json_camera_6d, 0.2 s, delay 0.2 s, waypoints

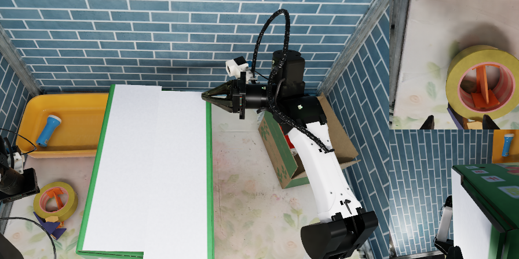R 29 -78 686, -99 -3 16, 12 52 84, 0. L -479 182 847, -7 45 89, 94 -27 21, 44. Camera 963, 4 -52 -85
{"right": {"position": [0.029, -0.078, 0.686], "rotation": [0.107, -0.851, 0.515, 0.122, 0.525, 0.842], "gripper": 0.000}, "left": {"position": [-0.479, 0.182, 0.847], "rotation": [-0.331, -0.855, 0.399, 0.941, -0.266, 0.211], "gripper": 0.044}}

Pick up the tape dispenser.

{"right": {"position": [0.026, -0.079, 0.689], "rotation": [0.114, -0.850, 0.514, 0.130, 0.525, 0.841], "gripper": 0.000}, "left": {"position": [-0.479, 0.197, 0.851], "rotation": [-0.340, -0.836, 0.431, 0.936, -0.257, 0.240], "gripper": 0.045}}
